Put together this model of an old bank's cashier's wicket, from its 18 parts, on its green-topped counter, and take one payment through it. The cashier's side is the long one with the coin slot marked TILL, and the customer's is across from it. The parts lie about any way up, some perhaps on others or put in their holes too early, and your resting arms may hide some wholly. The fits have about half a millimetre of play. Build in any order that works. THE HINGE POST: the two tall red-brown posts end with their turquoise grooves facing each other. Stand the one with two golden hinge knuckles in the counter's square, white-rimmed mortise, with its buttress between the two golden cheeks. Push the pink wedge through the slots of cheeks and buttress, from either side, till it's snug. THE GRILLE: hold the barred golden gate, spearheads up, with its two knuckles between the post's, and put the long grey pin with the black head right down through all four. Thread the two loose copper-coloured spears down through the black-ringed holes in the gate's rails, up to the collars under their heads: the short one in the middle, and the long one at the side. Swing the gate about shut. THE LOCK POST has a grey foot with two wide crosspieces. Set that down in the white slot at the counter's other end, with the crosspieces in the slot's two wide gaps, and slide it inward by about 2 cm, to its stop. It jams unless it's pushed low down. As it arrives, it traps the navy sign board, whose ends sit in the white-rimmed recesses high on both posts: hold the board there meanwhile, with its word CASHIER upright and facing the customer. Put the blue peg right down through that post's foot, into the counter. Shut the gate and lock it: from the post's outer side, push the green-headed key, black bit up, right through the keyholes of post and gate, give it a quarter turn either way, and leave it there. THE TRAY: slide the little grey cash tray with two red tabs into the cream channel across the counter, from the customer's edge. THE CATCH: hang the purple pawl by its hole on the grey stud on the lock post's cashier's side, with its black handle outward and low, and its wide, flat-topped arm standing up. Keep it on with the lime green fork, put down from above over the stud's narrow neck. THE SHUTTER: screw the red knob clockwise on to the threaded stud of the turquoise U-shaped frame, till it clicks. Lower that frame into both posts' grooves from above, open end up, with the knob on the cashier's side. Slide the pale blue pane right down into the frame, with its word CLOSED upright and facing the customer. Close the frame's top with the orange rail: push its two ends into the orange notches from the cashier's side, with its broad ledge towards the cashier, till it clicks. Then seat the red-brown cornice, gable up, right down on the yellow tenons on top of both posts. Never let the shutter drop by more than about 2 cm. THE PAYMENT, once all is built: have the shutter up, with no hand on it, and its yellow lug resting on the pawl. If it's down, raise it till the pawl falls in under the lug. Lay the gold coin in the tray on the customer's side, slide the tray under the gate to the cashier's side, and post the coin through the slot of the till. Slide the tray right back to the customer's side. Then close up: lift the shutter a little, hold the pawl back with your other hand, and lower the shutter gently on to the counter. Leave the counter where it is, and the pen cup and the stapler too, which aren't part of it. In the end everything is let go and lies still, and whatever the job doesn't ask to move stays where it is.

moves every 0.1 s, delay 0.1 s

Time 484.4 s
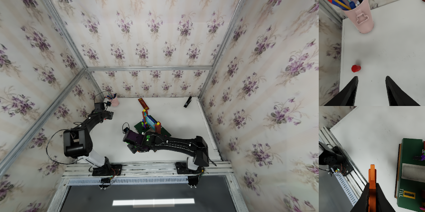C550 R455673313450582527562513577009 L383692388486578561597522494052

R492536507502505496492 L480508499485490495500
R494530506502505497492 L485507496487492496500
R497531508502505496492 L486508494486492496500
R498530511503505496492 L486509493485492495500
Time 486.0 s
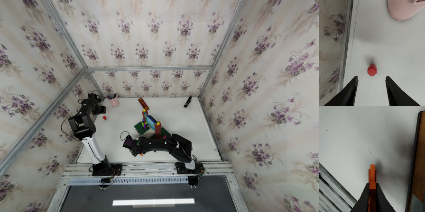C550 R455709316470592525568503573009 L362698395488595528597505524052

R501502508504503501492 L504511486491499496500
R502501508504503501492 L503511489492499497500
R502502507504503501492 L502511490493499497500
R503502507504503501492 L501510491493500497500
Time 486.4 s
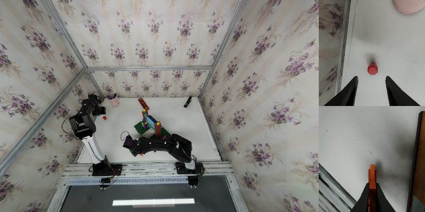C550 R454710316469592525568503573009 L362702394490597523597504526052

R503501506504503500492 L501507491494500498500
R502499505503503500492 L502504492495500498500
R500497504 L503502492495501498500
R500498502 L503502492495501498500
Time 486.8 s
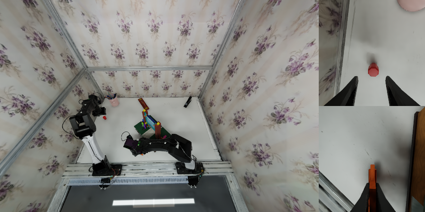C550 R455710318470591528569501572009 L361703394491597522596503526052

L503502492495501499500
L503502492495501499500
L503502492495501499500
L502502494496501499500
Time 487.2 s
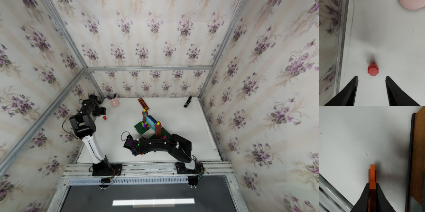C550 R455710318470591529570500571009 L362703393491598520596503526052

L501502495
L501501497
hold
hold
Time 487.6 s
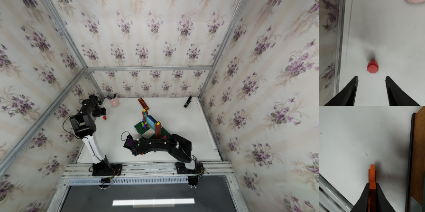C550 R455710318470591529570500571009 L362703391492598518596503526052

hold
hold
R500504498501499502492 L500507502496500499500
R500508497502498502492 L500515503491501497500
R500508497502498502492 L500515502492501497500
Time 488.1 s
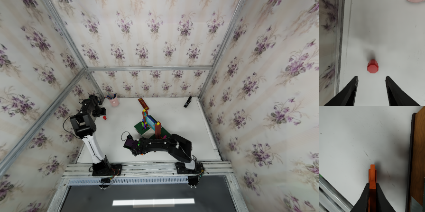C550 R456711318470591529570500571009 L362704392493598517597503526052

R497505498503498503492 L503518497490501496500
R495502500503498504492 L505515494489502495500
R496503499503498504492 L504511498490502496500
R497502499503498503492 L504511497491502497500
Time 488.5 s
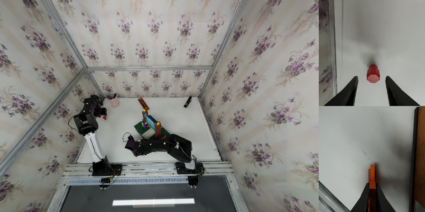C550 R456714318469590530570501571009 L361709394496599509597502525052

R497501499502498502492 L506512492492501497500
R498501498 L506509492493501497500
R498501498 L505508494495501498500
R499501498 L504509497496501498500
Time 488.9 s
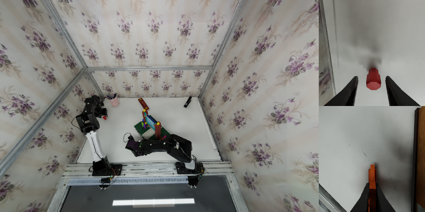C550 R456714319467589531570501571009 L361712394498600503597501524052

R499501498 L505509496496500498500
R499501498 L505507497497500498500
R500501497 L505504497
R500501497 L504501498
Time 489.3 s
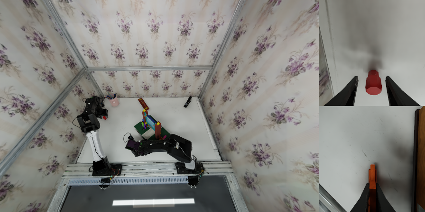C550 R455714319467589531570501571009 L361714394499600501597501523052

R500501498 L504501498
R500501498 L504501499
R500501498 L504501499
R501501498 L504501499
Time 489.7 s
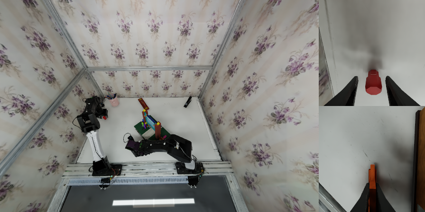C550 R455714319466589531569501572009 L361714393499600501597501523052

R501501499 L503502499
L502502499
R501501499 L501502499
R501502499
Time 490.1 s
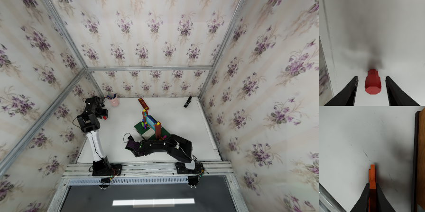C550 R455714319466588532569501572009 L362714393500600500597500523052

R501502499
hold
R501501499500500500528
R501501499500500500528 L501502499
R500500499500500500521 L501501499
R496496501 L501501499
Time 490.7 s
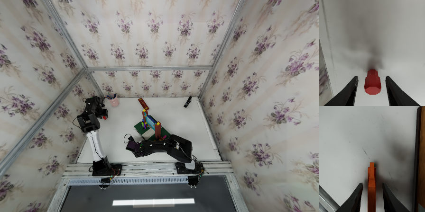C550 R456716318467589531569500573036 L362715393500600500597500523052

R499488499 L500500499500500501460
R503480497 L500500500500500501460
R506472494 L499499500501500501467
R507465493500502502500 L499498501501500501475
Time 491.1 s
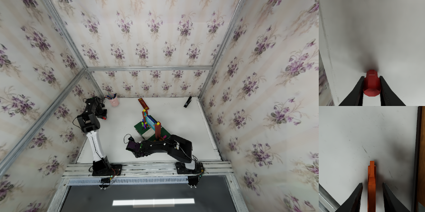C550 R457714317467589531568500573036 L362715392501600499597500524027

R508464492500502503500 L499498501501500501474
R508466493 L499498501500500501474
R506475496 L499498501
R503482499 L499498501
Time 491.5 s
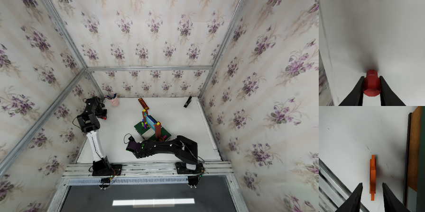C550 R459707314466589531568501573036 L362715392500600499597500524027

R501488501 L501490500502500501490
R499489502 L502484500504500501490
R498488502 L502483500504501501490
R497488502 L502479500505501502490
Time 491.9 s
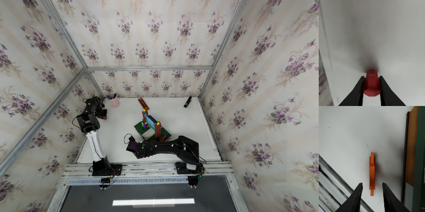C550 R460706314467589530569501573036 L362715392500600499597500524027

R497489502 L501475501507501503490
R498492502 L501472501508501503490
R500495501 L501471504509501503490
L500472506509501503490
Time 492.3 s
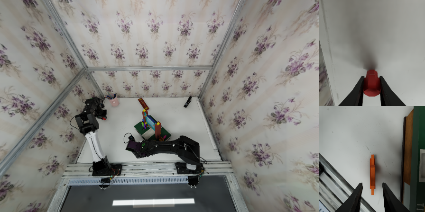C550 R460703314466588531569501572036 L363713390500600502597500524027

L501476504508501503490
L501478503508501503490
L501479503507501503490
L500480505506501502490
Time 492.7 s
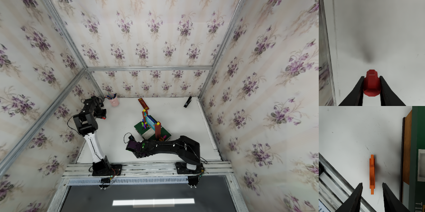C550 R460703314466588532570501572036 L363710390498600506597501524027

L500482506505501502490
L500485505504501501490
L500485504504501501490
L500485504504501502490
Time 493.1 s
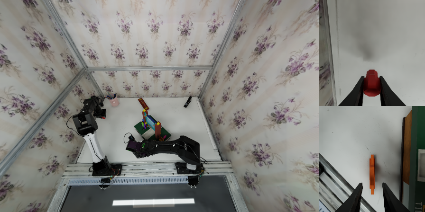C550 R460703314466588532570501572036 L363709390497600507597501524027

L500486504504501502490
L500488503503500501490
L500494502
hold
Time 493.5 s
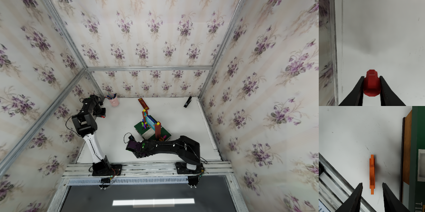C550 R460703314466588532570501572036 L363705391496599511597501523027

hold
L499502500
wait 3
L499502500
L499502500
L500503500
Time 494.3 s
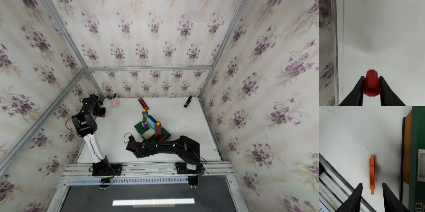C550 R460703314466588532570501572036 L363704391496599511597501523027

L500503500
L500503499
L500503499
R512483501496503502500 L516490494504498498490
R525466503492506505500 L532477490509496496490
R530456504491508507500 L542469484512495495490
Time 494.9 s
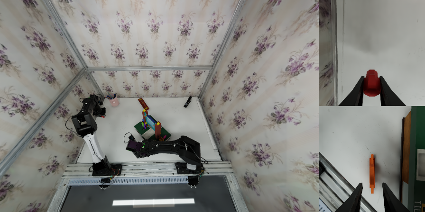C550 R461700314465588531570503572036 L364705390496599511597501525027

R531457506491509506500 L545458490516496496490
R528472504492507503500 L538460496518496496490
R524478503493507501500 L535471494516495495490
R522475504494507502500 L536481489514495494490
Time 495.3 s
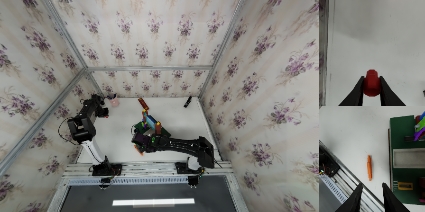C550 R468684316457585530574514566036 L378694384499598522596495528027

R519470505495507503500 L536484488513495494490
R519465506497507505500 L539482488515496493490
R519465506498507505500 L539480489517495493490
R519469505498507505500 L537482489517495493490
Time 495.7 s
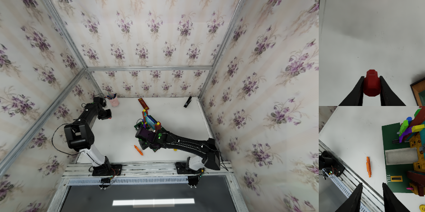C550 R474670319453582532577521560036 L391690377503594533594486531027

R519469506498507505500 L538484489517495492490
R520469506499507505500 L538486489517495491490
R520470506499507505500 L538488489516496490490
R522470506500507506500 L539488489517496489490
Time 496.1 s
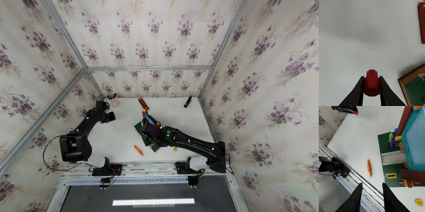C550 R479658320448578536579527555036 L403687371508589545592476532027

R524471507500508506500 L539489489518496488490
R525473508500509506500 L539490488517496487490
R529478510500511506500 L540490488517496485490
R534485513500513505500 L540490489517496484490
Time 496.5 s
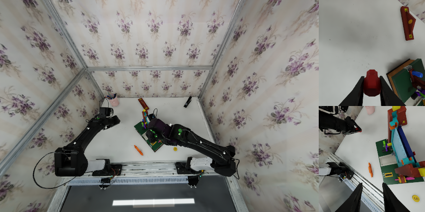C550 R486647322444571542580533550036 L415686364515581556588463531027

R534491514500514504500 L537491490516497484490
R522499511499510501500 L537491490516497482490
R510508507498506498500 L538491490516497481490
R501514505497503496500 L534491492514498482490
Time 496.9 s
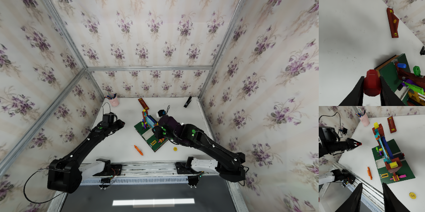C550 R494641324443566549582538543036 L426686359524573564581449527027

R499515505497502496500 L534490492513498481490
R499514505498502496500 L536489492513498478490
R499514505498502496500 L530491493511499482490
R499512504498502497500 L530489492510499479490
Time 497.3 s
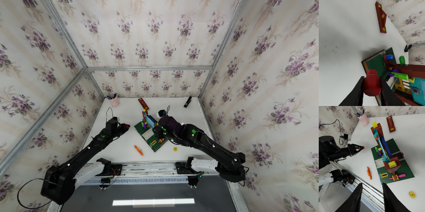C550 R495643325445568549583537542036 L439687352539561569570432521027

R499508503 L532487493510499477490
R500503502 L526489494509499481490
L527487493508499479490
L529484493509499476490
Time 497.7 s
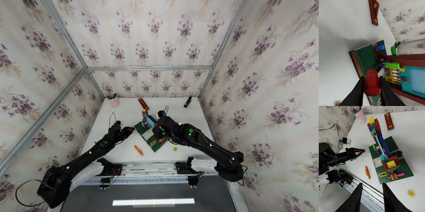C550 R495645326447570548584536540036 L448688349549551571557420518027

L533484490508501474490
L532483490507501472490
L528479494506500472490
R499498500 L526478494505500472490
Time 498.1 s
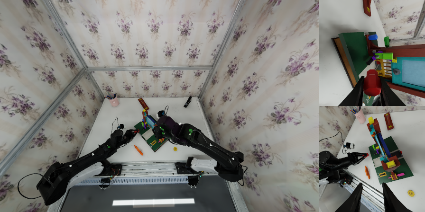C550 R495645326447570548584536540036 L457688344560541569542411516027

R499498500 L523476495505500473490
R499498500 L521475495505500473490
L517474496505500474490
L514474497504500475490
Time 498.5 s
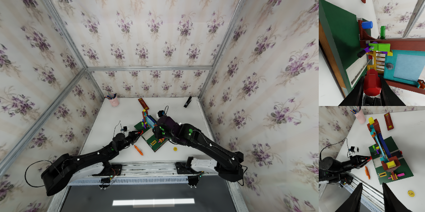C550 R495645326447570548584536540036 L466687341569527567521404517027

L512472497505500474490
L511472497504500474490
L510473497504501475490
L509470498505500475490
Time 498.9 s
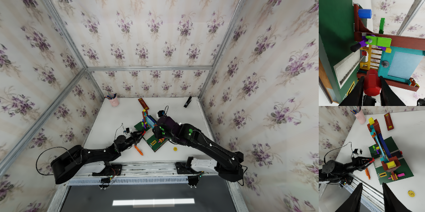C550 R495645326447570549584536540036 L470686341573517566506402519027

L509470502506500480490
L508473503506500485490
L506474506506499489490
L505476505507499492490
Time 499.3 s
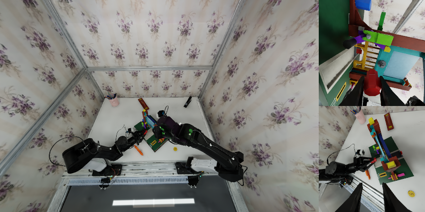C550 R495645326447570549584536540036 L474683342574508566492402520027

L505480505506499494490
L505485504505500495490
L506487505505500496490
L507487505504500496490
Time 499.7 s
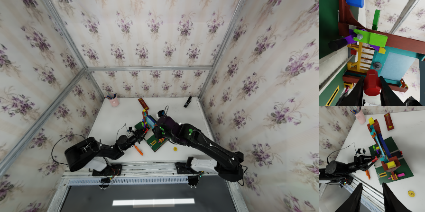C550 R495645326447570549584536540036 L475682344574505567490402519027

L506486504505500496490
L504486502505500495490
L501489500504500496490
L500489499504500496490
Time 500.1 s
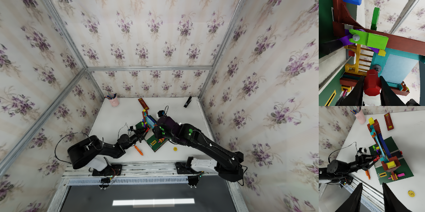C550 R495645326447570549584536540036 L477682345574505567490402519027

L500487499504500496490
L500487499505500496490
L500488499504500497490
L500491499503500497490
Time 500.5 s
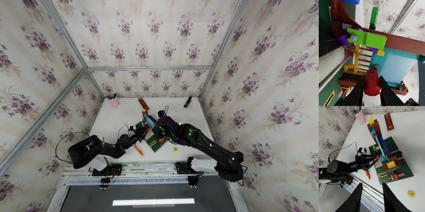C550 R495645326447570549584536540036 L477680345574502567488402516027

L499496499
L499497499
hold
L499502499
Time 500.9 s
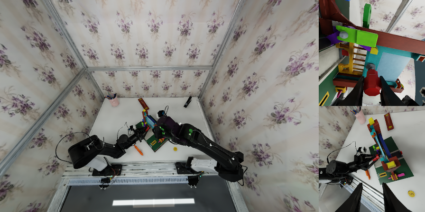C550 R494645326447569549584536540036 L477678345574499567486402514027

L499503499
L499503499
L499503499
L499503499
L499502499
L500502500
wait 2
L501501501
L502501501
L503502502
L505502502
L504502503
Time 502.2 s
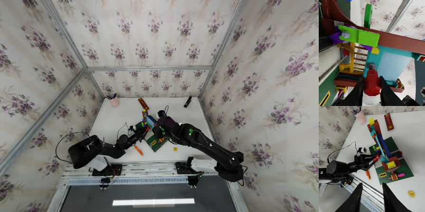C550 R494644326447569549584536540036 L477679345574500567486402515027

L503499503
L503496503
L503496503
L503496503
L502496503
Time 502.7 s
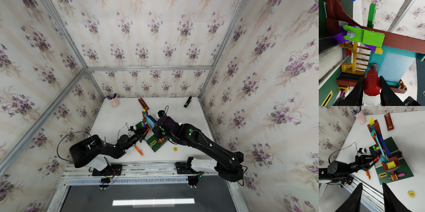C550 R494644326447569549584536540036 L478680345574501567487402516027

L502496502
L501497501
hold
hold
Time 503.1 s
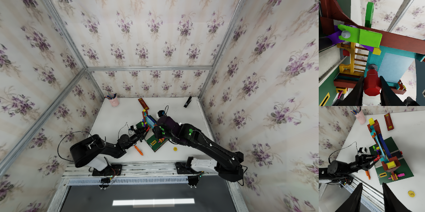C550 R494644326447569549584536540036 L478679346574500567486402515027

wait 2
L500500501
L501500502
L502500502
L502501502
L501501502
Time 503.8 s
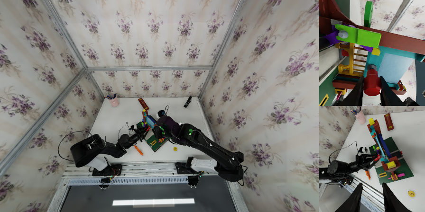C550 R494644326447569549584536540036 L479678346574499567486402515027

L501501502
hold
hold
hold
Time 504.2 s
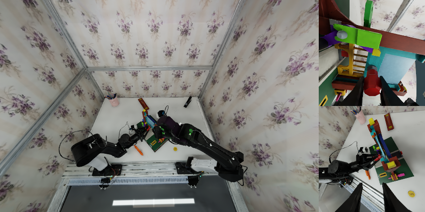C550 R494644326447569549584536540036 L479678346574499567486402515027

hold
L500500501516499515490
L500500501532499529490
L501500501545498541490
L501501501552498547490
L501501501555498550490
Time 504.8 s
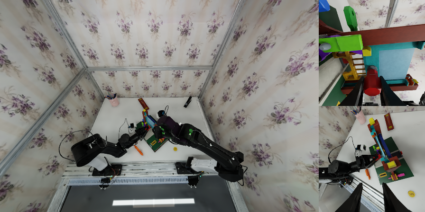C550 R494644326447569549584536540036 L479679346575500567511402487027

L500501502557497551490
L501500502558497552490
L501500502559497552490
L501499501559498552490
